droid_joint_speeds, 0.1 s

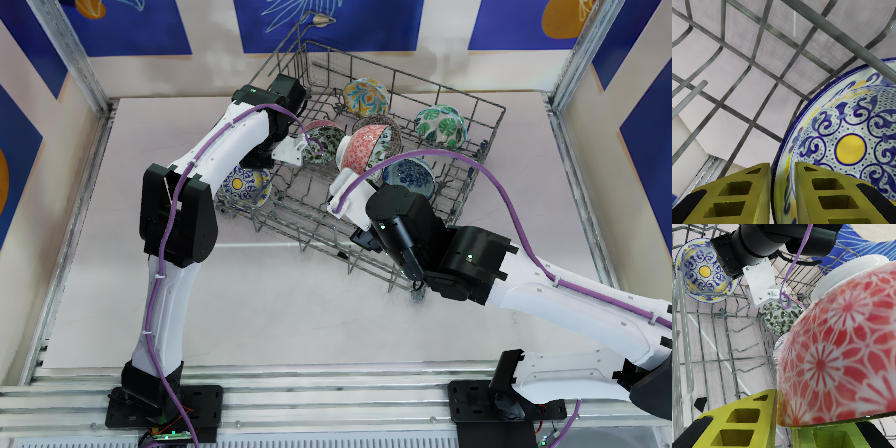R joints 61 66 61 -24 33 -21, 257 -47 300, 83 36 -42, 55 -62 56, 6. L joints -24 133 123 -69 -30 65, 482 177 124, 35 39 -85, -93 1 -38, 10. Camera -179 -4 938, 52 0 -86, -2 -100 -1

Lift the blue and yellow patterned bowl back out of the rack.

[0.00, 0.00, 0.00, 0.00, 0.00, 0.00, 1.00, -0.04, 0.16, 0.38, -0.45, -0.14, -0.59, 0.95]
